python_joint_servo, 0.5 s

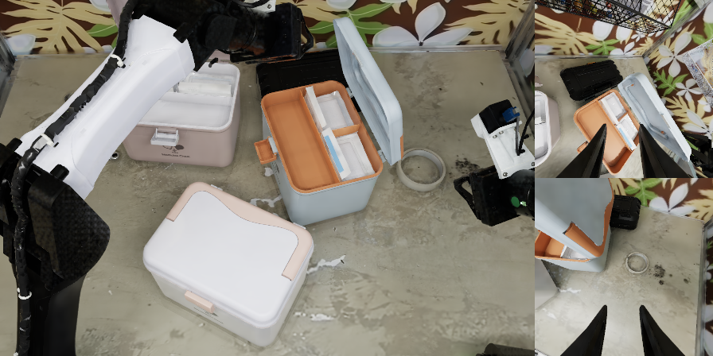R joints -12 54 49 -46 -21 -23, 267 -291 196, 63 23 -74, 33 -94 0, 43. L joints -34 119 127 -47 13 -28, 451 -41 293, 49 -59 -64, -36 -81 47, 42. Camera -98 16 789, 54 -2 -84, -3 -100 0
right.servo_j([-0.206, 0.936, 0.849, -0.802, -0.361, -0.398])
right.gripper.move(0.043)
left.servo_j([-0.592, 2.081, 2.210, -0.818, 0.225, -0.495])
left.gripper.move(0.042)

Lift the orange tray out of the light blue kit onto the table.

right.servo_j([0.149, 1.036, 1.112, -1.042, -0.151, -0.175])
left.servo_j([-0.553, 2.012, 2.144, -0.875, 0.134, -0.695])
